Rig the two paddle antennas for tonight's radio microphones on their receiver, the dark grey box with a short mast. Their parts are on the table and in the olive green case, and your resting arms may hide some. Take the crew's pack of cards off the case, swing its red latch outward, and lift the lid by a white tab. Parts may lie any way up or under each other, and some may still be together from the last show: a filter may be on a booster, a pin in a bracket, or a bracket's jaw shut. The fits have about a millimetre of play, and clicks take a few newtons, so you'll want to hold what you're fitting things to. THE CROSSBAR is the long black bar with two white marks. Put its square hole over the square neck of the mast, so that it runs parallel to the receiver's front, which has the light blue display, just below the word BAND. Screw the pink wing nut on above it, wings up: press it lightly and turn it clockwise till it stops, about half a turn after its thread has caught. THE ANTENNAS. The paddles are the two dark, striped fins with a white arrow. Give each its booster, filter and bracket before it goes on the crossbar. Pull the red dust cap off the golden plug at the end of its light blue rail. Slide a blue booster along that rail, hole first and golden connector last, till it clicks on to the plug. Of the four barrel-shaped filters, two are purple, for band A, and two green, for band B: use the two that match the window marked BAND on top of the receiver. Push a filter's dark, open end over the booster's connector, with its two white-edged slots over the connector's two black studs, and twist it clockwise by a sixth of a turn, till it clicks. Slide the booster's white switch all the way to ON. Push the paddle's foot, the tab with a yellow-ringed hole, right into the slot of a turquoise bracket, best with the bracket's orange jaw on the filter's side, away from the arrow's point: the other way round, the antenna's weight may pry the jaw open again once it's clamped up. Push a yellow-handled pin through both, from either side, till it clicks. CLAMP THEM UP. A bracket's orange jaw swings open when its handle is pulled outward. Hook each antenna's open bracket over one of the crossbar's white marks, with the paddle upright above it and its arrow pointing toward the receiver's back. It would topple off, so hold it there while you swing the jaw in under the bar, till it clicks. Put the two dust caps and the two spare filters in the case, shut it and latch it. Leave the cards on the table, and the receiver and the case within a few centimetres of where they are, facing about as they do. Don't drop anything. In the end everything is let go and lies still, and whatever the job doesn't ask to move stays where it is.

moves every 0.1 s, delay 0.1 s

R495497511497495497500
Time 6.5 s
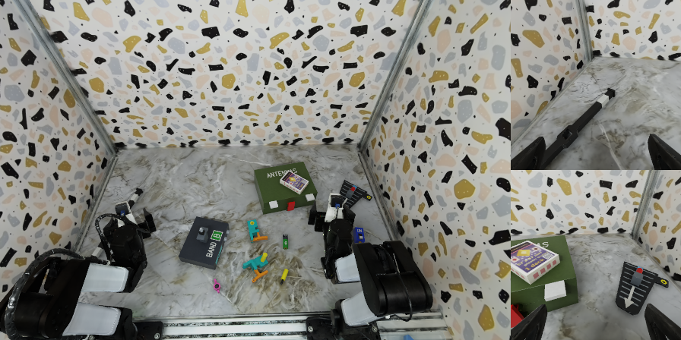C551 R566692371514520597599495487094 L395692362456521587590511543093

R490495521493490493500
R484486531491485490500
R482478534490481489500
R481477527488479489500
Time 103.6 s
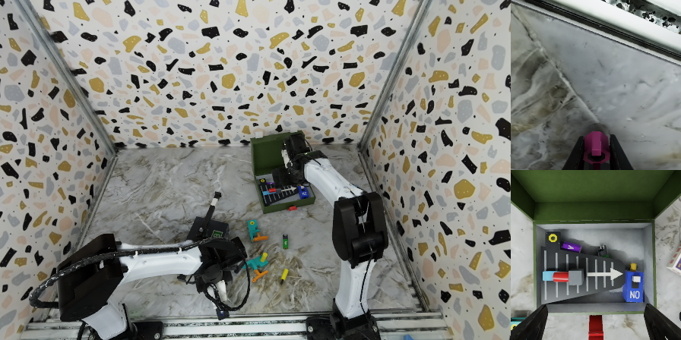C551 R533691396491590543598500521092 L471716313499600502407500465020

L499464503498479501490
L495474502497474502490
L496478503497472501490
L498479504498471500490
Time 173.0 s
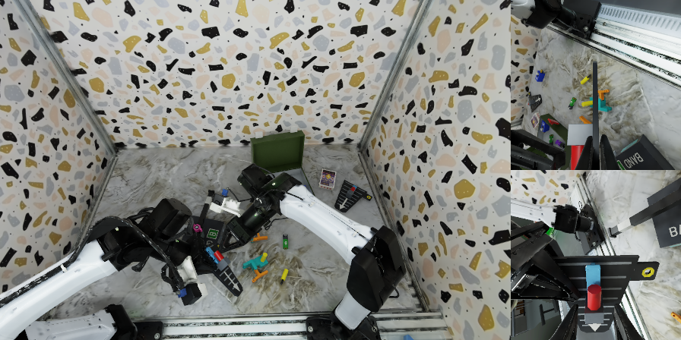C551 R480664320430559459528575560034 L476667308565575493429558459005

R490508498
R491507497
R493507497
R494507496
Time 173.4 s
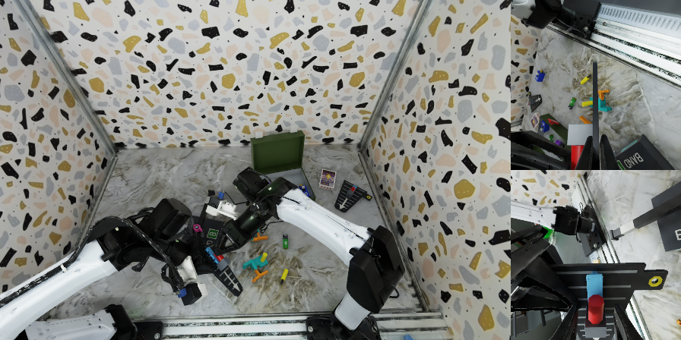C551 R477666319430558458528576559034 L476667308565575493429558459005

R494506496
R496503497
R497500500503500501500
R498499501503501501500
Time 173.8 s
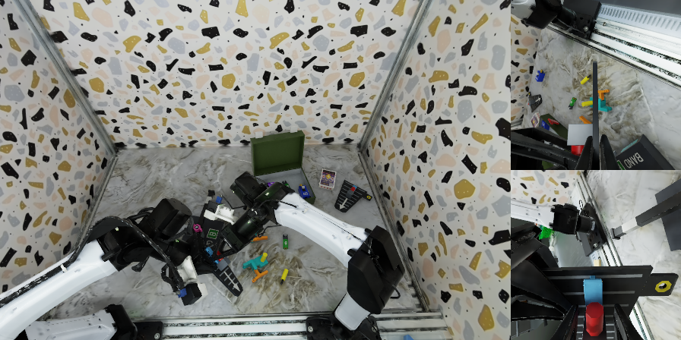C551 R476668317430558458528576558034 L476667308565575493429558459005

R499500502503501501500
hold
hold
hold
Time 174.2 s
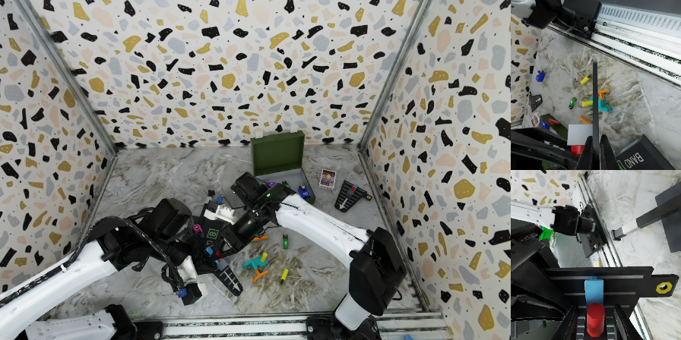C551 R476668317429558459528576559034 L476667308566575493429558459005

R499501501502500499493
R500501501502500499493
R500501501501500499486
R501501502501500499486
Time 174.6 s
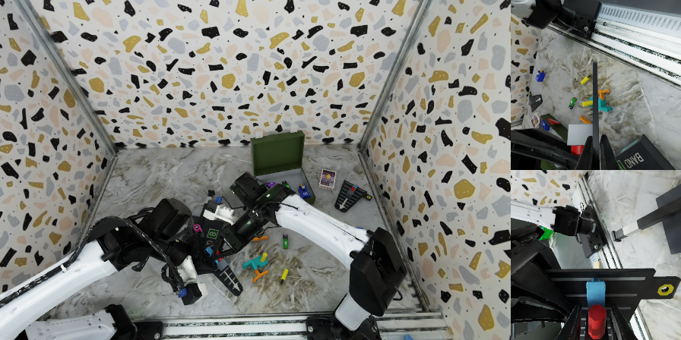C551 R476668317429558459527576559025 L476667308566575493429558459005

R501501501501500499487
R500500501501500499490
R500500501501500500491
R500500501501500500495
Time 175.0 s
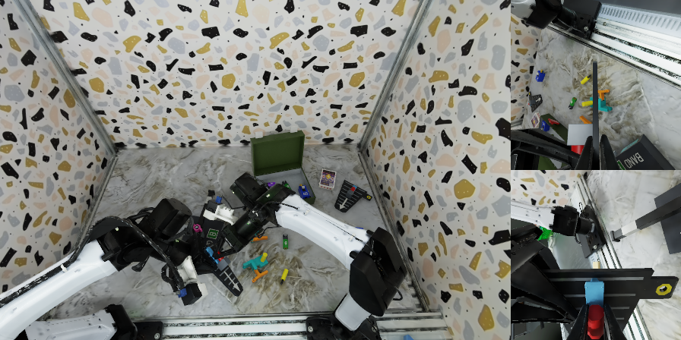C551 R476668317430558459528575560014 L476667308566575493429558459005

R500500501500500500495
R500500501500500500495
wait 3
R497499503
R494498505501500500490
R491497508
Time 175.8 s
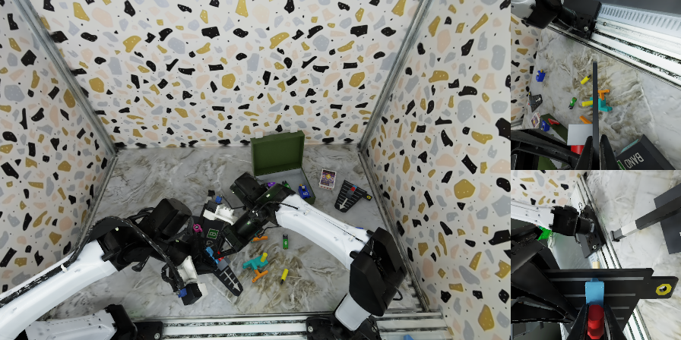C551 R476668317430559460528575560015 L476667308566575494430558459005

R489496510500499502490
R489497508 L499501498
R488495509501499504490 L500500497
R487494509501499504490 L500500497
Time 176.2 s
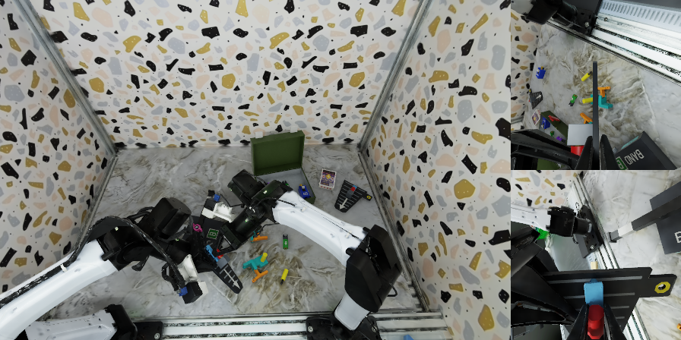C551 R475668318431561460530574560014 L475667309565576495430558459005

R486493510501499504490 L500500496
R485492512501499505490 L500500496
R487494510500499504490 L500500497
R489497508499499503490 L500500498
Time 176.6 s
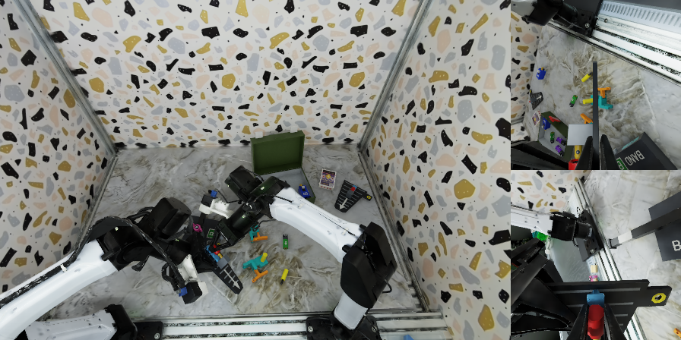C551 R473666321430560461529573562014 L475667309566575495430558459005

R492500504
R494502502497499501490
R495502500497499501490
R495502500497499501490
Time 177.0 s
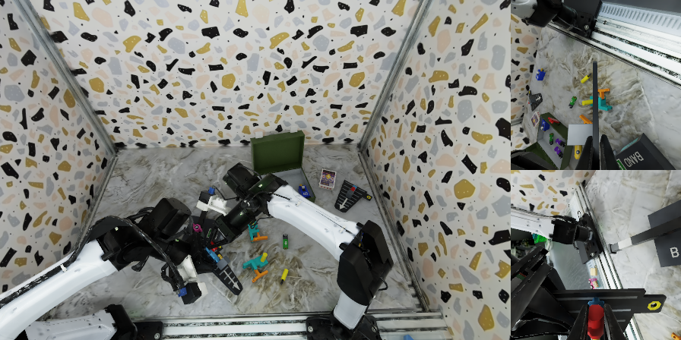C551 R471665322430560461528573562014 L475667308566575494430558459005

R496502500497499501490
R496502500497499501490
R497501500497499501490
R497499499
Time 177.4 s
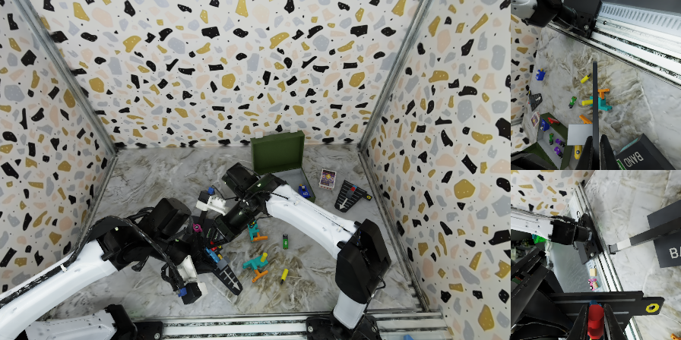C551 R471666323430560461528573562014 L475667308566575494430558459005

R498497498
R499497498
hold
hold
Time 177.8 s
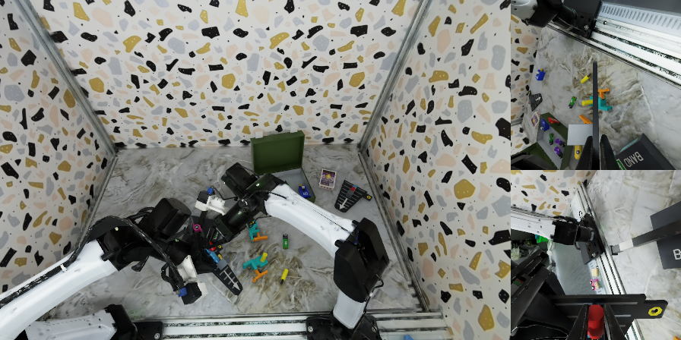C551 R470665323430559459527575561014 L475667308566575494430558459005

hold
hold
hold
R507494506
R513486511
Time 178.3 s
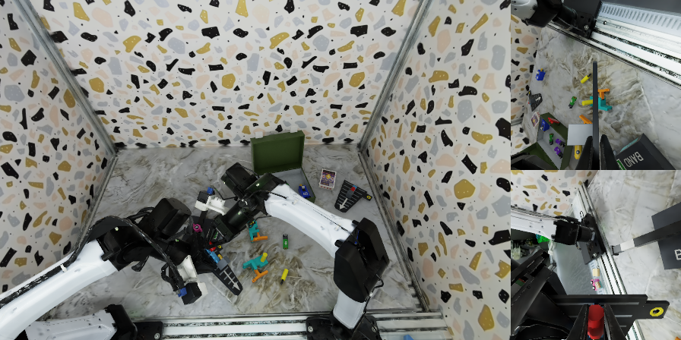C551 R470665322430558459527575561014 L475667308566575494430558459005

R520486522502502498490
R527492531502503495490
R528500530501503492490
R528512529501504488490
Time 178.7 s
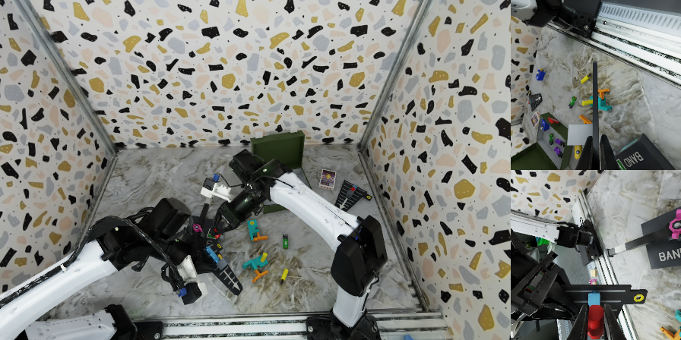C551 R474659331428559463527573563014 L475667308566575494430558459005

R530521528502504485490
R532526531503505482490
R525522523503504485490
R527523523503504485490
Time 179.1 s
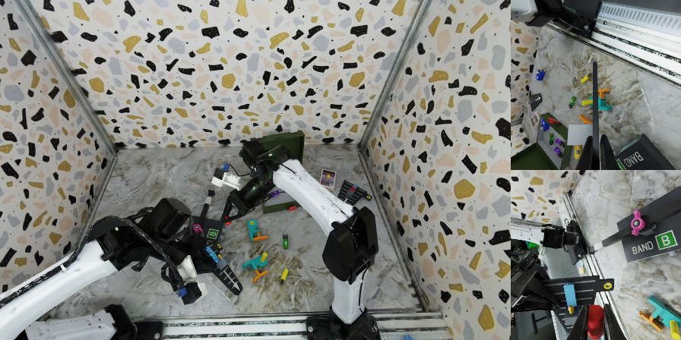C551 R481662341432566467536569562014 L475667308566575494430558459005

R530525523504504483490
R534528530504505482490
R528524523503504484490
R529525522502504484490
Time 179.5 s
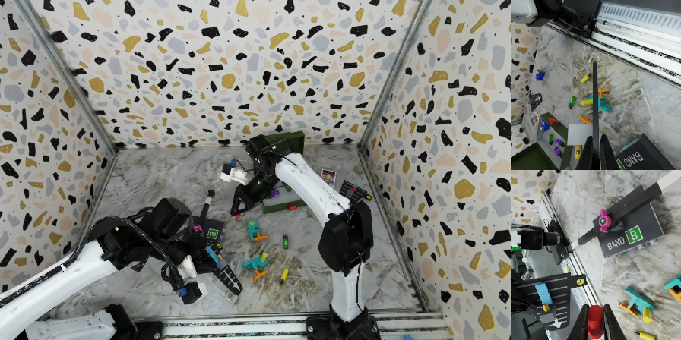C551 R487667349438574472546562563014 L475667308565575494430558459005

R531525523503504483490
R536527529503505481490
R530522522502504484490
R531523521502504483490
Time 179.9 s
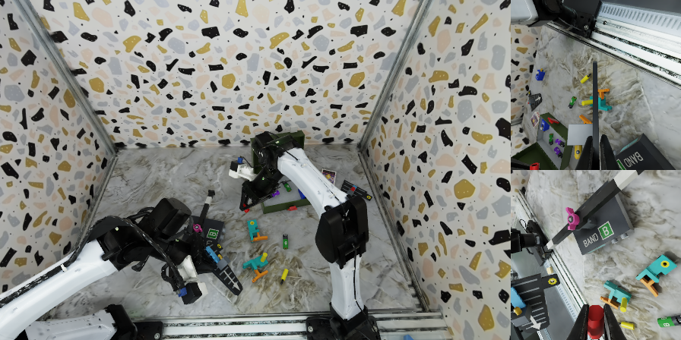C551 R493672356446581477555555563014 L475667308565575494430558459005

R533524521502503482490
R538526528502504480490
R533522521501504484490
R534524520501504483490
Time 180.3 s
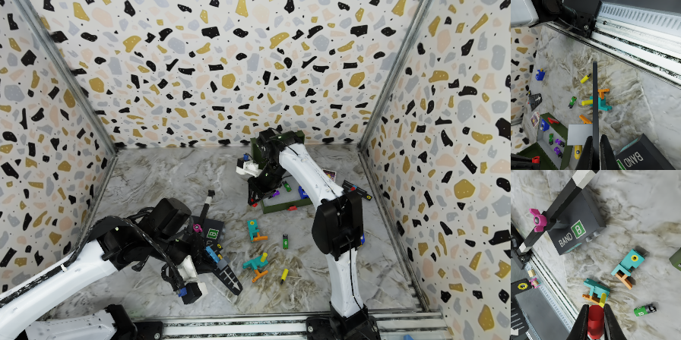C551 R500677364455587481563546562014 L475667308565575494430558459005

R536523520501504482490
R539526526501504480490
R533522520500504483490
R535523519500504482490
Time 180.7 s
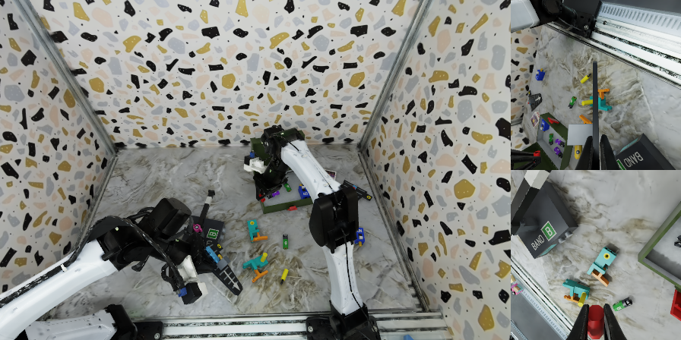C551 R507683372464592485570537561014 L475667308565575494430558459005

R536523519501504482490
R539524526502505480490
R534521519501505483490
R536523518500505483490
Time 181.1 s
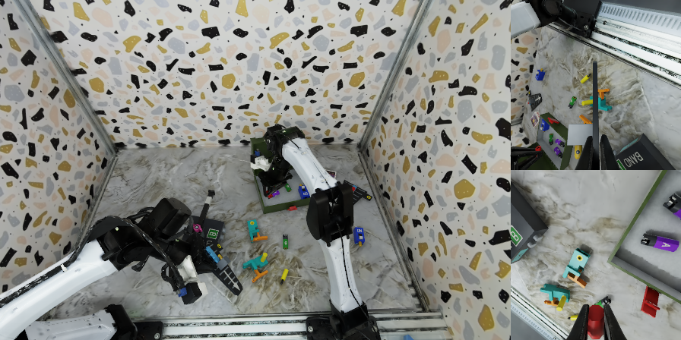C551 R513688380475596489576527559014 L475667308565575494430558459005

R537524517500505482490
R541527523501506480490
R535522517500505483490
R536525514500505483490
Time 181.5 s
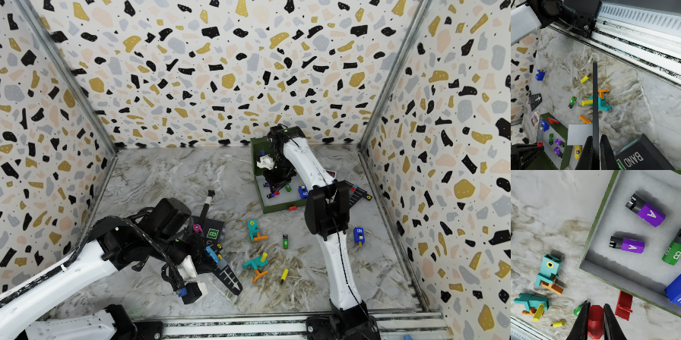C551 R520694387485599492580517557014 L475667308565575494430558459005

R536527513500506483490
R535528515501506483490
R531533513501505485490
R526533509501505488490
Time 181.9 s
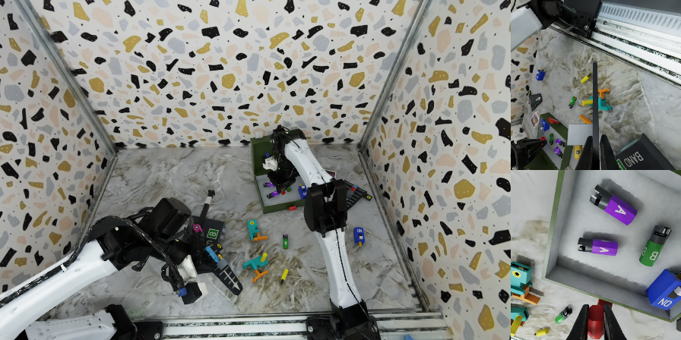C551 R527701391495600493583508555014 L475667308566575494430558459005

R521525505501504490490
R517521504500503492490
R514516506501503493490
R514518503499503493490
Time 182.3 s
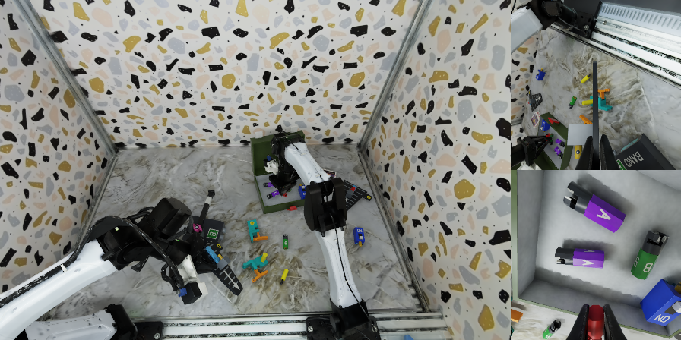C551 R528707393498600495584504554014 L475667308566575494430558459005

R514520500498503493490
R515520498498503493490
R515519497498503493490
R515516496498503493490
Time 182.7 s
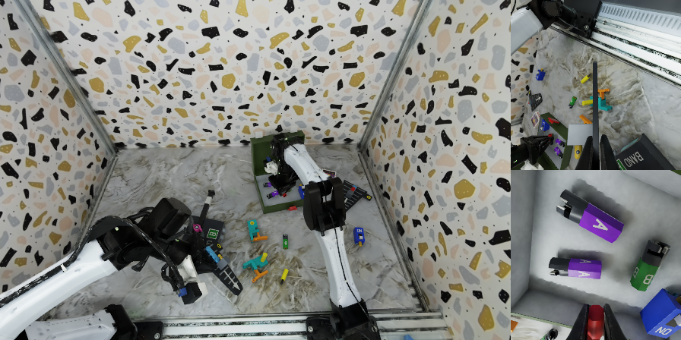C551 R528710394498600495584504554014 L475667308566575494430558459005

R515515496498503493490
R515515494498503493490
R515514493498503493490
R515511494499503494490
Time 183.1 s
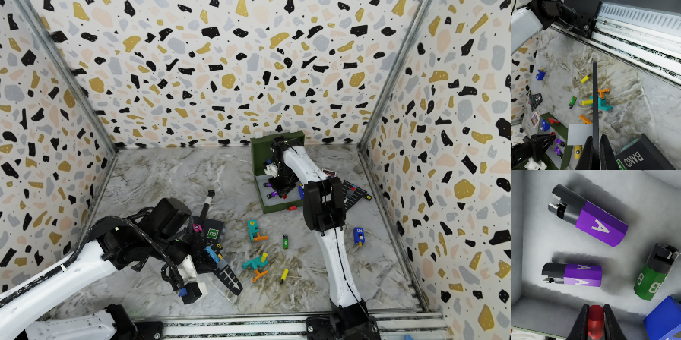C551 R529713394499600495584504554014 L475667308566575494430558459005

R514505497500503494490
R514501498500503494490
R514499498500503494490
R514499498500503494514
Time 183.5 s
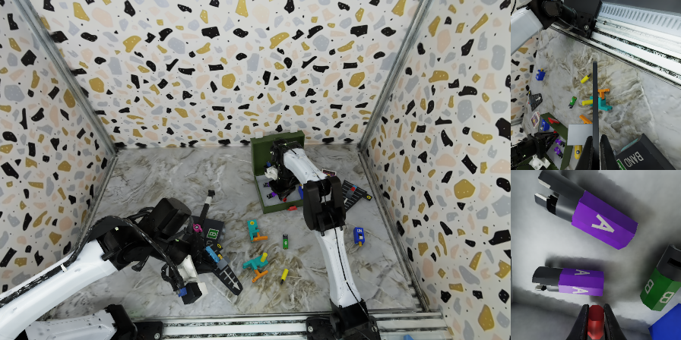C551 R529716393499600494584504554014 L475667308566575494430558459005

R512499497500503495510
R509498497500502496508
R505496498
R501493501
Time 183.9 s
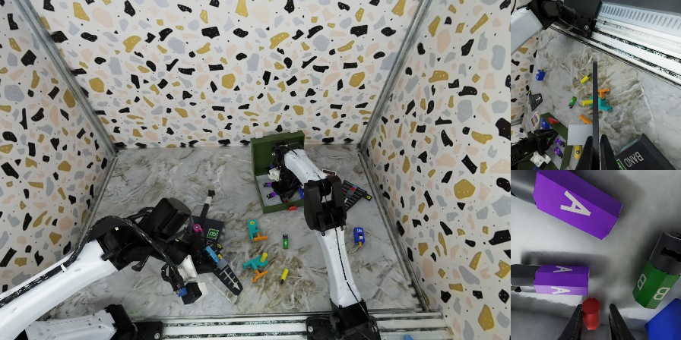C551 R532717392504600492586501552025 L475667308566575494430558459005

R499493501
R499494501
R499496500
R499498500
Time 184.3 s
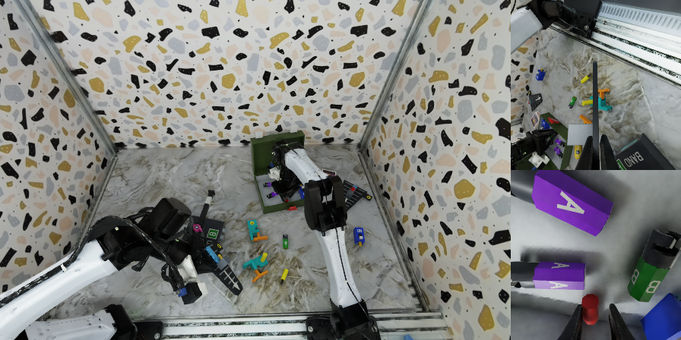C551 R533716393504600494586499551025 L475667308566575494430558459005

hold
hold
hold
hold
hold
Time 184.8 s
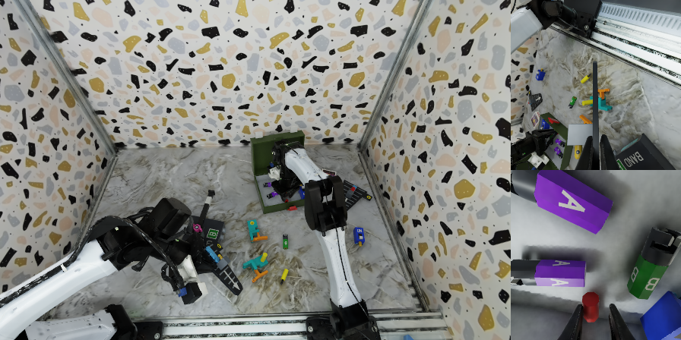C551 R533716393504600494586499551025 L475667308566575494430558459005

hold
R498489501
R498478502
R505469499500504499513
R513468493499508497513
R525469483497514495507
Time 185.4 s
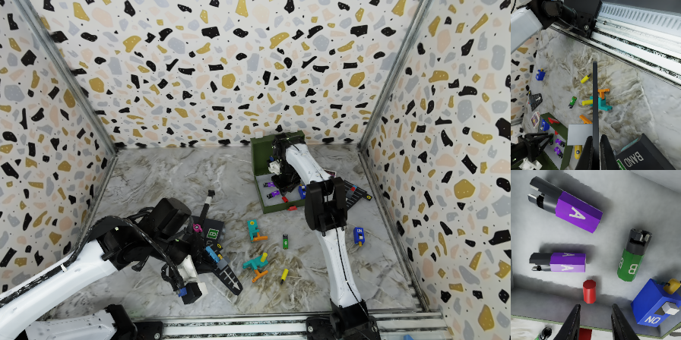C551 R532708394504600496586499550033 L475667308566575494430558459005

R536466480499520493500
R537468492503521493500
R533476501505520493500
R526488508505516494500
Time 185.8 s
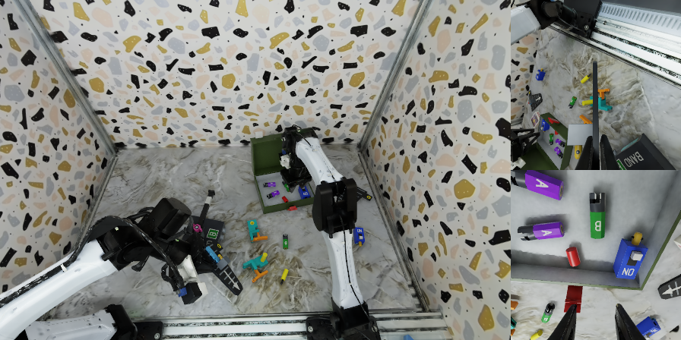C551 R541696391507600497593494535037 L475667308566575494430558459005

R516498507503511495500
R511507506502507496500
R509514506501505497500
R508517507501504498500
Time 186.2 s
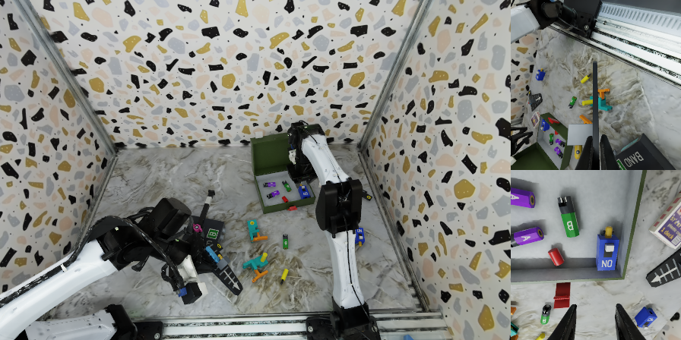C551 R546694393510599500596490525037 L475667308566575494430558459005

R508519506501504498500
R508518507501503498500
R507518507502503498500
R507516508502502498500
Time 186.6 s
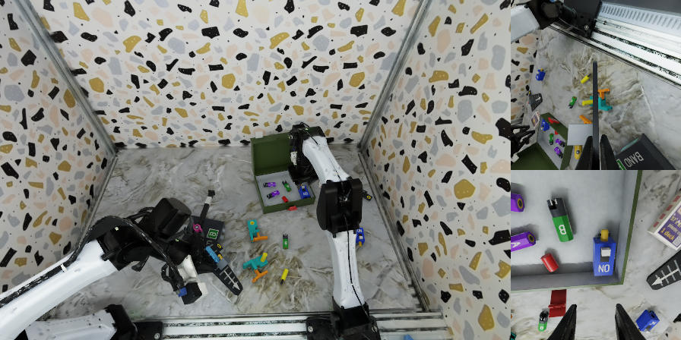C551 R547697394511599501597489522037 L475667308566575494430558459005

R507516507502502498500
R506512506502502498500
R505510505
R504508503
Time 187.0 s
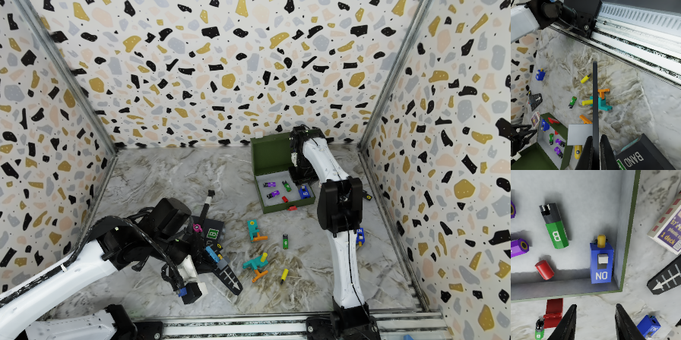C551 R548699395511599502597489521037 L475667308566575494430558459005

R504507503
R504507503
R504507502
R503506502
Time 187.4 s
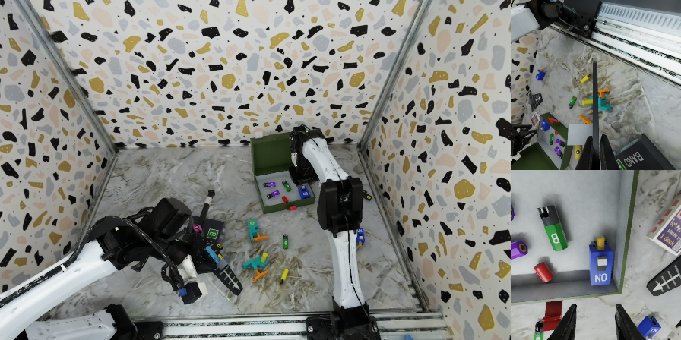C551 R548700395512599502597488521037 L475667308566575494430558459005

R502505501
R501503501
R500503500
R500503499
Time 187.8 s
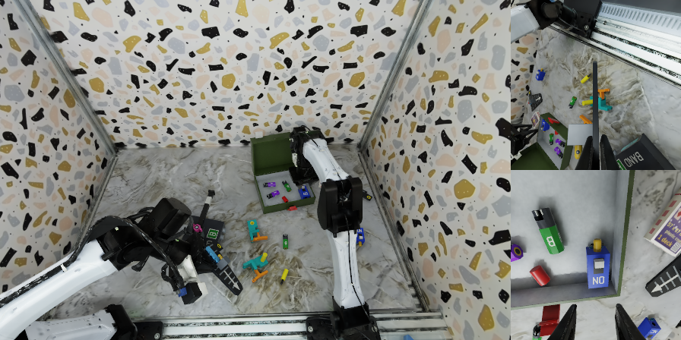C551 R549700396513599503597487520037 L475667308566575494430558459005

R500503499
R500502499
hold
hold
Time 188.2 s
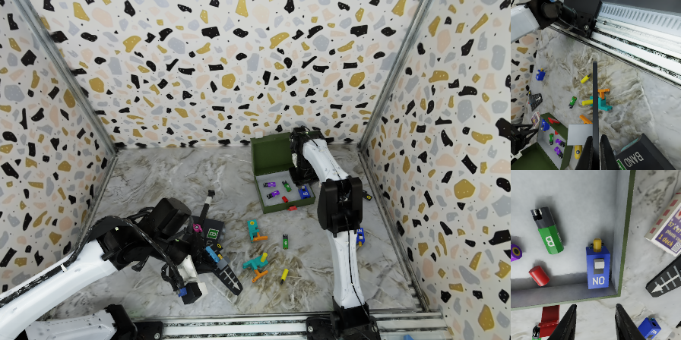C551 R549701396513599503597487520037 L475667308566575494430558459005

R501504502500500498500
R503507505501500496500
R502510504501500495500
R500514503501500494500
R500517501500500494500
R500517501500500495500
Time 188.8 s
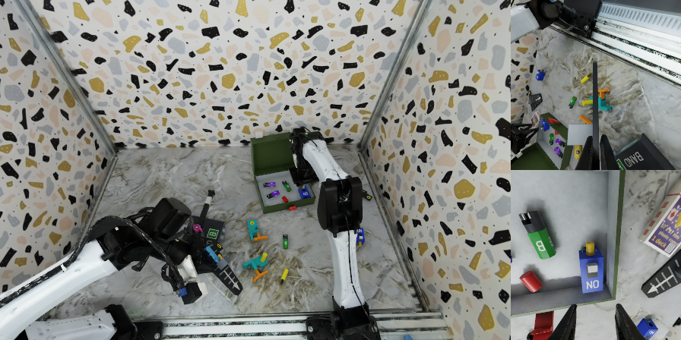C551 R551702396517598504597483519037 L475667308566575494430558459005

R498514502501499496500
R496513500501499497500
R495512498501499497500
R495510498501499497500
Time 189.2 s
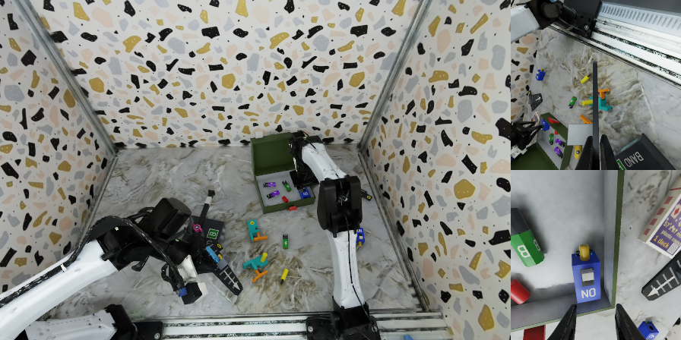C551 R552706396521598503596479518037 L475667308566575494430558459005

R495504500502499498500
R495499502503499499500
R495496502503499499500
R495495501
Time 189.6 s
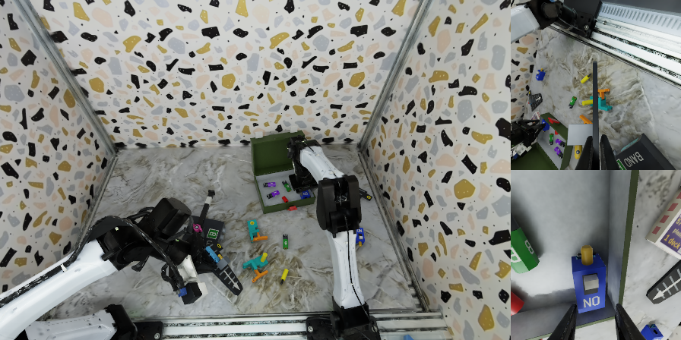C551 R552710395522597503596478518037 L475667308566575494430558459005

R494493501
R494493501
R495493501
R497494501
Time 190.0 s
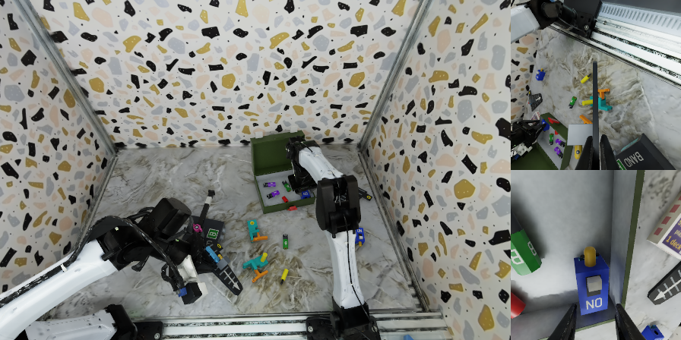C551 R551710395523597504596477518037 L475667308566575494430558459005

R500495501
R501497500
hold
hold
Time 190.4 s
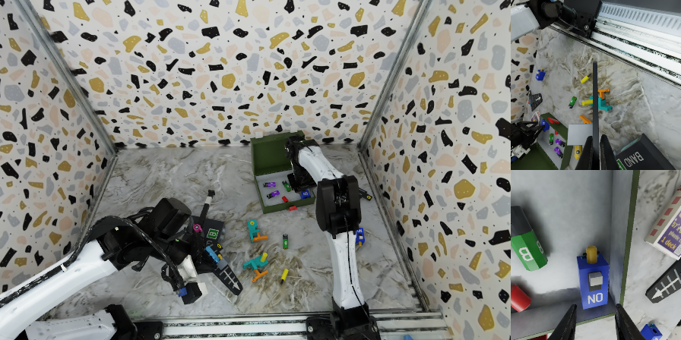C551 R551708396523597505595476518037 L475667308566575494430558459005

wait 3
R499504502
R497507504499499500500
R498511505
R499514505
R499517503
R499520501
R500522498
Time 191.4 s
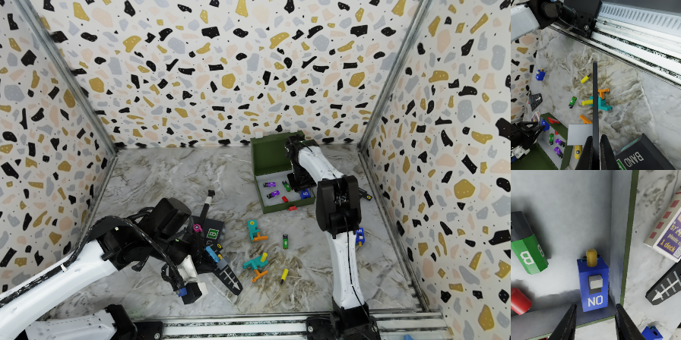C551 R550709396523597507595476518037 L475667308566575494430558459005

R499519498498499501500
R499515500498499503500
R498511501498499505500
R497509501498498506500
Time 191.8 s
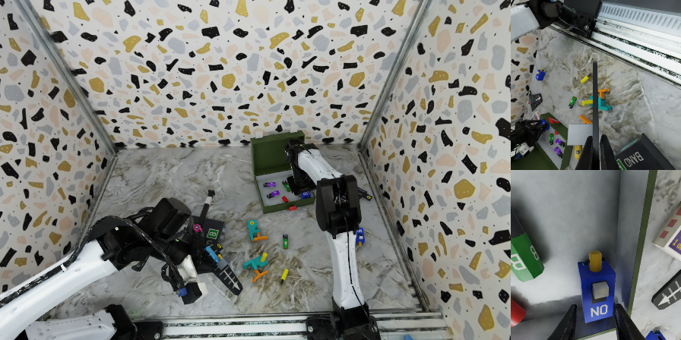C551 R551712395523597506595477518037 L475667308566575494430558459005

R495510499497498507500
R496510498497499508500
R497509498496499509500
R497509498496499511500
